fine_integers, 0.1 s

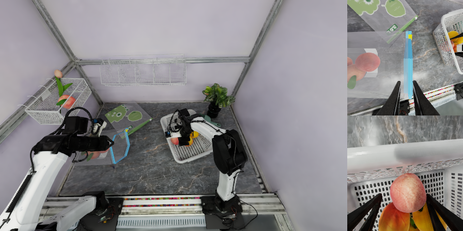R 348 -96 63, 6 35 -94, 97 18 13, 90. L 245 263 215, 43 -26 -86, -8 -96 25, 21. Camera -52 -61 791, 64 -1 -77, -2 -100 0
34833,-9594,6313,-18454,-22718,-4645,9043,24518,26276,21530,28005,-321,6535,2093

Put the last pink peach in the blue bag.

35602,-8763,4254,-18767,-22536,-4909,9060,24537,26267,21532,28003,-322,6548,1598
